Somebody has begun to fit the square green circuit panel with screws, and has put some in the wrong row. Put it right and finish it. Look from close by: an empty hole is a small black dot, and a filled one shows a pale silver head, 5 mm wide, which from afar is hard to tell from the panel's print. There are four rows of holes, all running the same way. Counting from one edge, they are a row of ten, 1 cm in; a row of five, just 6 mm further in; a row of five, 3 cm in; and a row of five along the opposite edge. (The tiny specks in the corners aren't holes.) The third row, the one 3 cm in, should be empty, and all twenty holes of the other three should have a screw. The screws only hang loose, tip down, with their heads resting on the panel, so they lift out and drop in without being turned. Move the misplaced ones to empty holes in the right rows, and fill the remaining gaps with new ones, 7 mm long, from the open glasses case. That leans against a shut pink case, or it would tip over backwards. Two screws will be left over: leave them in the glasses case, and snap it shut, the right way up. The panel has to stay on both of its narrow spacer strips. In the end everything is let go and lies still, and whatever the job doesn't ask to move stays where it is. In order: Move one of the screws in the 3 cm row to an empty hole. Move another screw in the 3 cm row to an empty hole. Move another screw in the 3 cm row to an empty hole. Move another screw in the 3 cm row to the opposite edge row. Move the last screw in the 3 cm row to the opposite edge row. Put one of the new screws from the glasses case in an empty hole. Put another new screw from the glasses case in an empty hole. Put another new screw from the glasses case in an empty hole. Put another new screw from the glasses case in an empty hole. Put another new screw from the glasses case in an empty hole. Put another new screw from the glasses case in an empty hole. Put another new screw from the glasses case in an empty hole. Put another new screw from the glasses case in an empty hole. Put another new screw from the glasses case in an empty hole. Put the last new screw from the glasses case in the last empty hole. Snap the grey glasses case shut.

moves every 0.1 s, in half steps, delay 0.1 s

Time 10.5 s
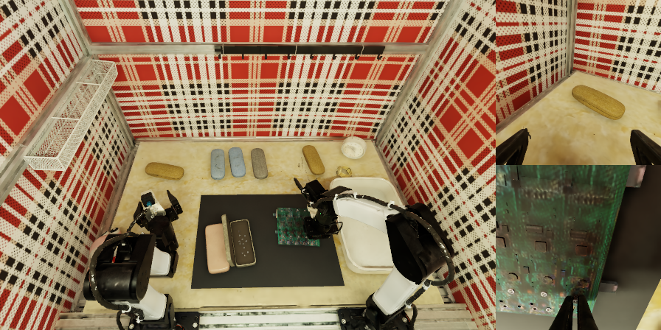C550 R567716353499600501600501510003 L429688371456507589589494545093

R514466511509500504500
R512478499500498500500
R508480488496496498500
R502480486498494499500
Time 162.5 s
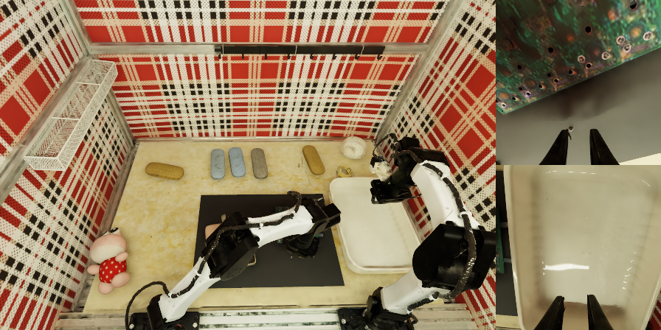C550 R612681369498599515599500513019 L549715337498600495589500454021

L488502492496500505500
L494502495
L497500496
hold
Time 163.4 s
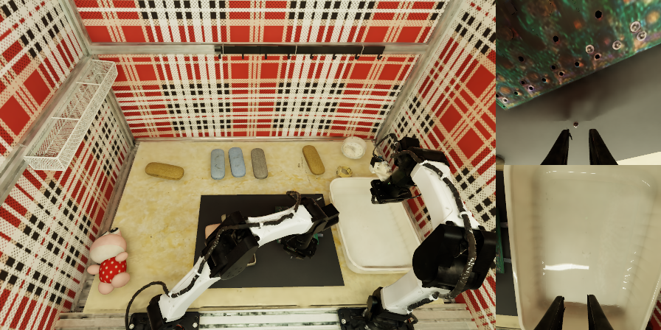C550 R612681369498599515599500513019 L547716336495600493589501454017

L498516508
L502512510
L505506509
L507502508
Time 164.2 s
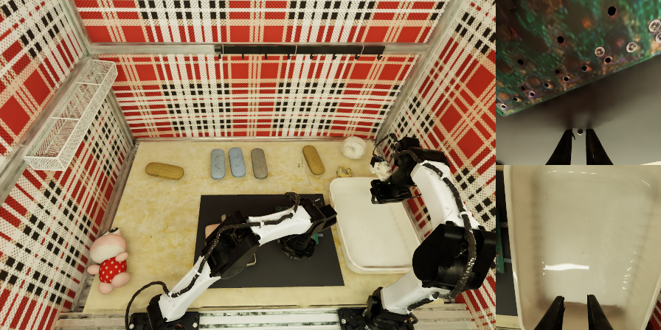C550 R612681369498599515599500513019 L546718336495600492589501454014

hold
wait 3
L500506500
L501512503
L501512503
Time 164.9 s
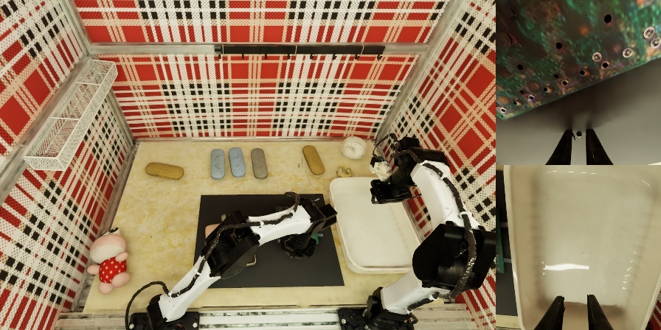C550 R612681369498599515599500513019 L547718337496600493589500454014

L499510502
L500508500
L498504499
L498504499
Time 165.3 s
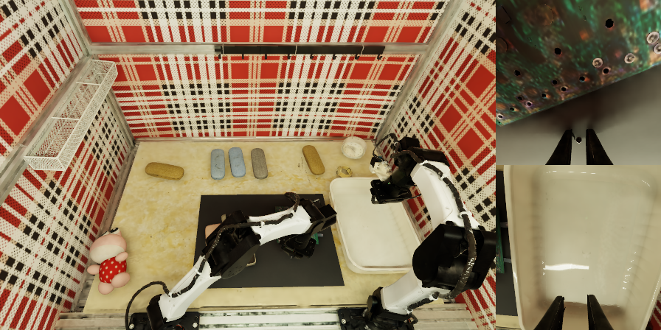C550 R612681369498599515599500513019 L547719337496600493589500454014

L498504499
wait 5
L500500500500500500495
L500500500500500500495
L498500499500500500495
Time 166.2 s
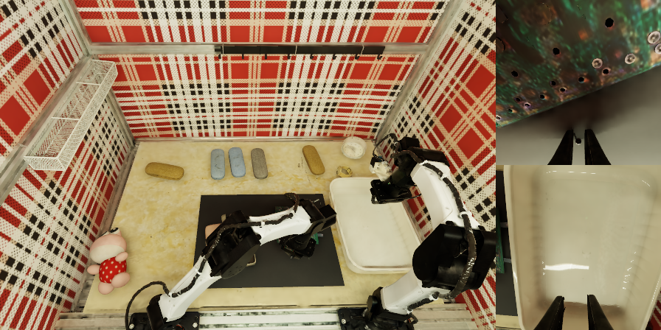C550 R612681369498599515599500513019 L547719337496600493589500454011

L498500499501500503495
L498500499502500501495
hold
hold
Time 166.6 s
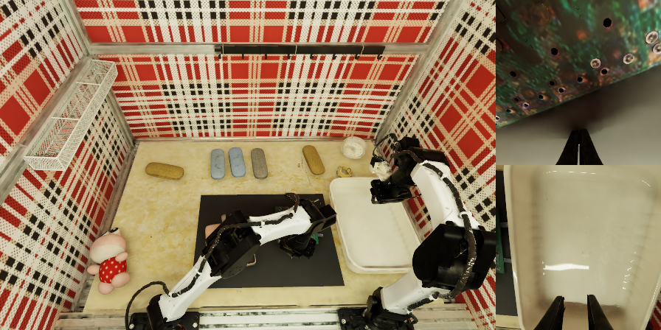C550 R612681369498599515599500513019 L547719337496600493589500454003

hold
L497500501501500503507
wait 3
L501480503504500497500
L506460505506500492500
L508452506507500490500
L508442506508500488500
L512418512524496483500
L517396515539490479500
L524396525552486476500
L537408529559484471500
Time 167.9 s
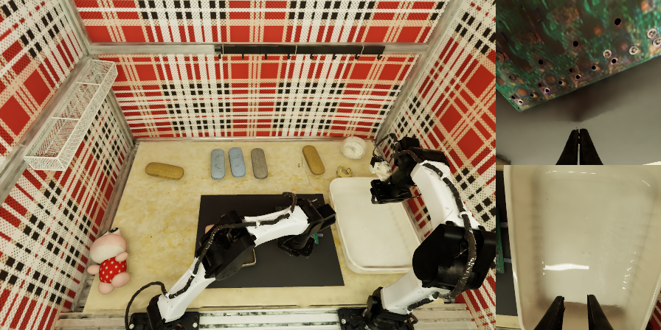C550 R612681369498599515599500513019 L546712338498600505590504456003

L540436537560482471500
L536454544560480471500
L542458551561478470500
L545452553563478466500
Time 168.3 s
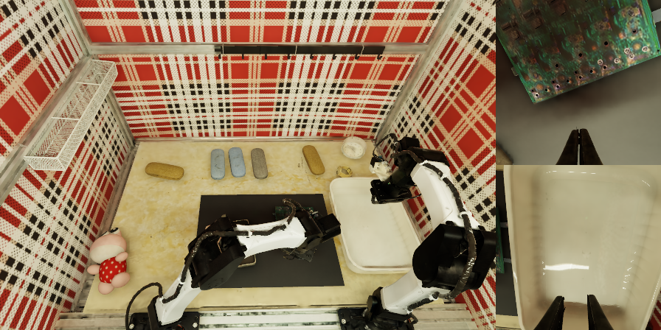C550 R612681369498599515599500513019 L547711339501596526591510460003

L552444554567480463500
L552438554567480462500
L552436554567480462500
L550434553567480462500
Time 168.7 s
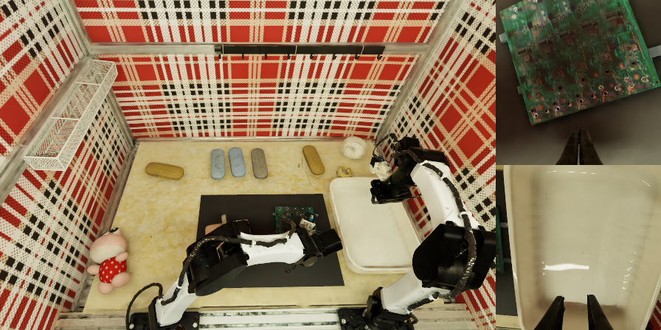C550 R612681369498599515599500513019 L549713344504586552594514469003

L546432551566480461500
L544436548566480461500
L540446542562482463500
L538456536557482465500
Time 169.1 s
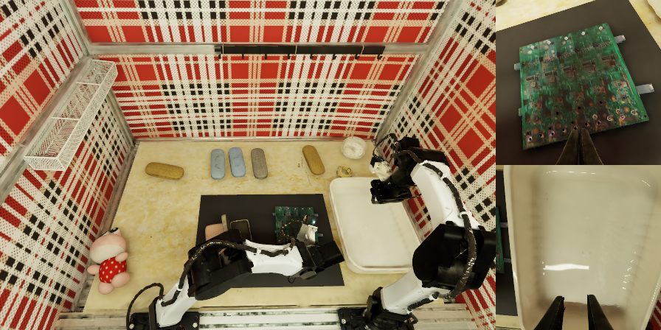C550 R612681369498599515599500513019 L553710349509564576597512479003

L533476525542486474500
L526488515527490480500
L520488510517494484500
L518488504511496486500
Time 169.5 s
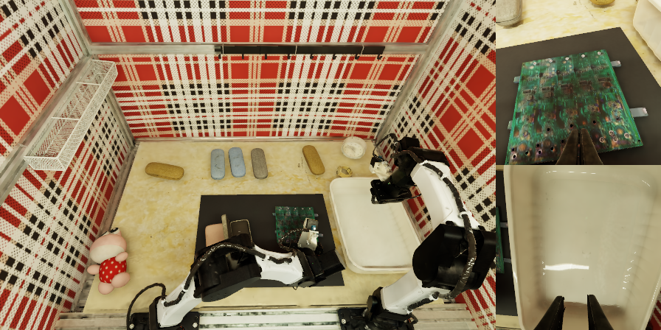C550 R612681369498599515599500513019 L555712351508552585599508485003

L517490502509498486500
L516496499507500490500
L514502498505500489500
L514502498504500491500
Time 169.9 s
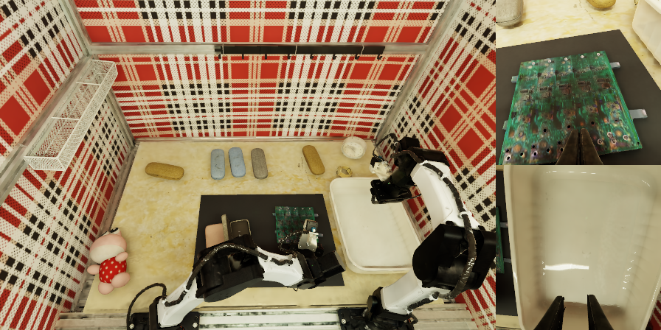C550 R612681369498599515599500513019 L556713351508550586599507486003

L516500499505500489500
L516492499505500489500
L515488501505498489500
L515484501505498489500
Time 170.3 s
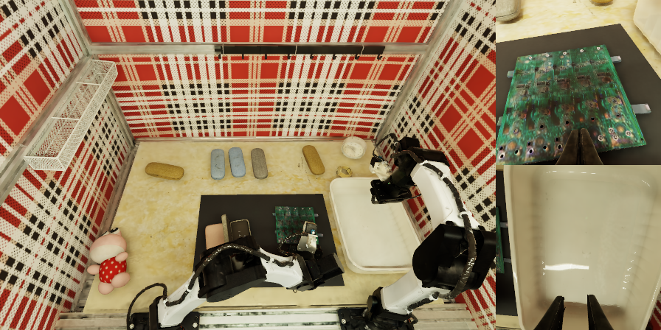C550 R612681369498599515599500513019 L556715351509550586599508486003

L514484502504498491500
L515482501505500489500
L517482502505500489500
L514482502504500491500
L510486503503500493500
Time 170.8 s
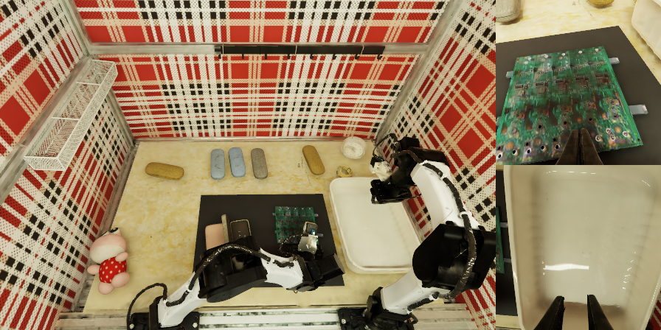C550 R612681369498599515599500513019 L557715351510549587599506486003

L507490503
L505492503
L504494502
L502494501
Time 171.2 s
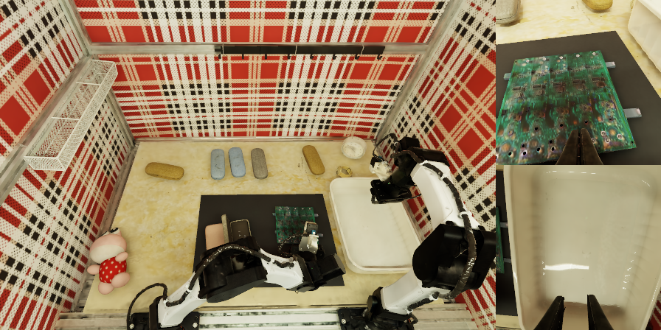C550 R612681369498599515599500513019 L557714351510548587599504486003

L502496501
L502496501
L502496501
L502496501
L502496501
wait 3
L498504499
L499510497
L499512497
L499514497
L499516497
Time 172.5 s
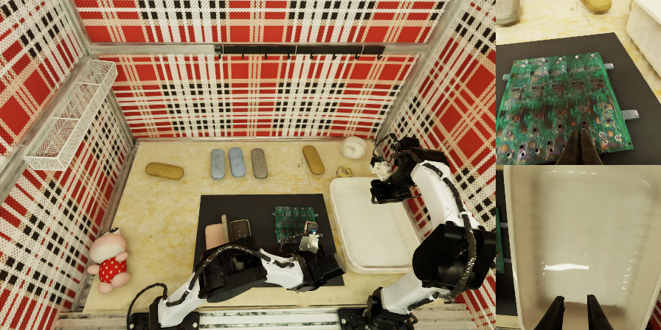C550 R612681369498599515599500513019 L558714351511548587599503486003

L497516496
L497518496
L495518496
L495518496
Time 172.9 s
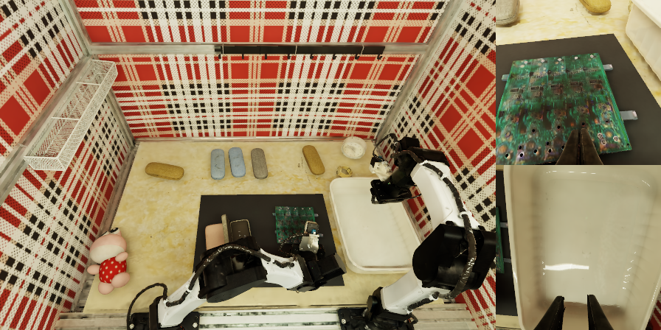C550 R612681369498599515599500513019 L558713351511547587599502486003

L495518496
L495518496
L495518497
L495512497
L494506499
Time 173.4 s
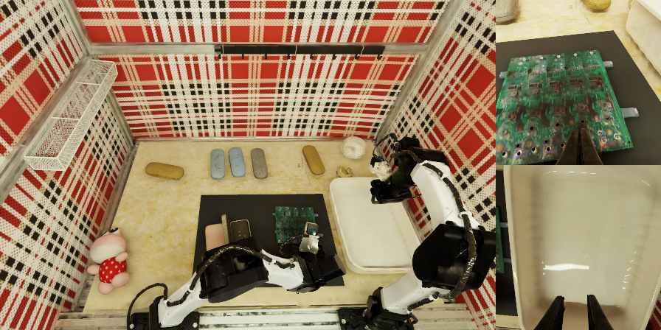C550 R612681369498599515599500513019 L558715351511548587599503486003

hold
hold
hold
hold
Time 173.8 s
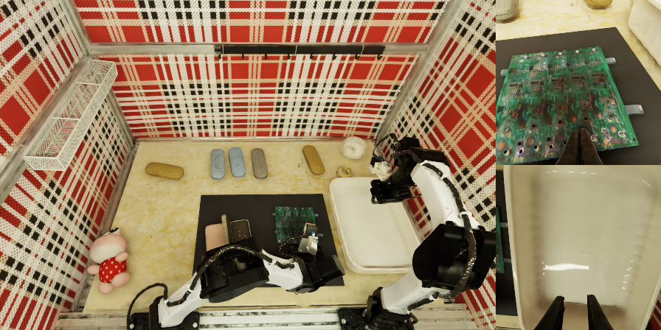C550 R612681369498599515599500513019 L557716351510548587599504486003

hold
L500504500499498502500
L498510499
L498510499
L500510500500500500500
L502506501
L502506501
L500506500
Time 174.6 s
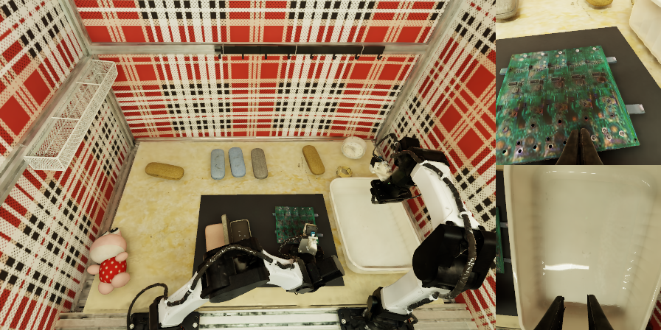C550 R612681369498599515599500513019 L558716351511548587599503486003

L500508500
L500506500
hold
hold
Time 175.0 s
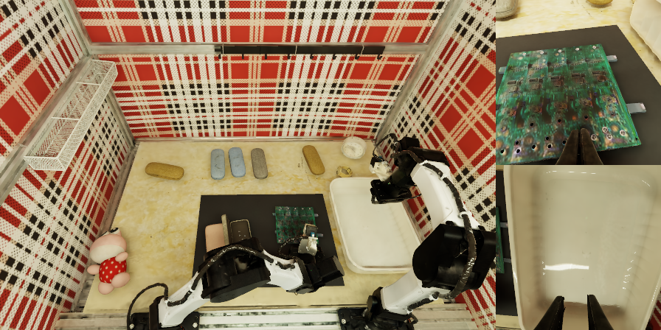C550 R612681369498599515599500513019 L557717351510548587599504486003

hold
hold
L500498500500500500514
L500498500500500500506
hold
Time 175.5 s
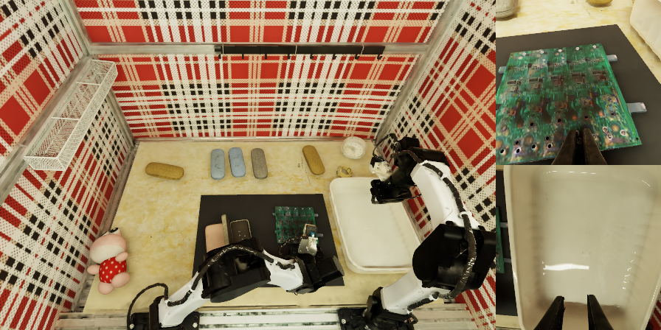C550 R612681369498599515599500513019 L557717351510548587599504486010

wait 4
L504480502500500496500
L508460502503500490500
L508452502503500488500
L510444503502500487500
L496436503494510495500
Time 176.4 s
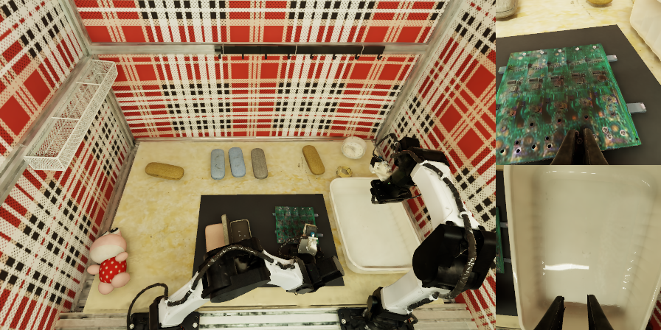C550 R612681369498599515599500513019 L558717351511548587599504486009

L483430503486522506500
L469440500477534516500
L463454502472538522500
L456476499469542527500
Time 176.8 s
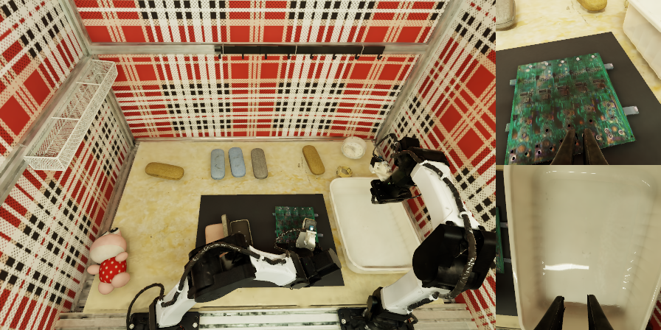C550 R612681369498599515599500513019 L553708351517554582597506476009

L455492492467546531500
L452498485465548532500
L450496485466550530500
L447492485466550528500
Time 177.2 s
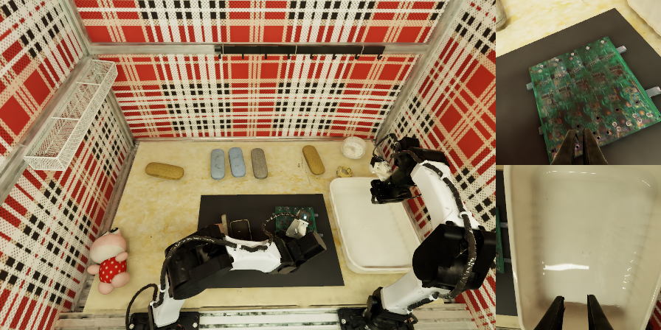C550 R612681369498599515599500513019 L544708352520569569590515458009

L443492484466550528500
L444492482465550527500
L443494479465550527500
L442492477465550527500
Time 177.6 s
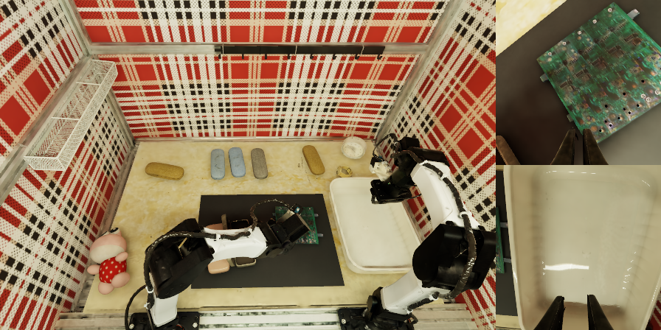C550 R612681369498599515599500513019 L535708353521581555579519442009

L444486477465552526500
L449478482467552522500
L451472483468550520500
L449472482468550520500
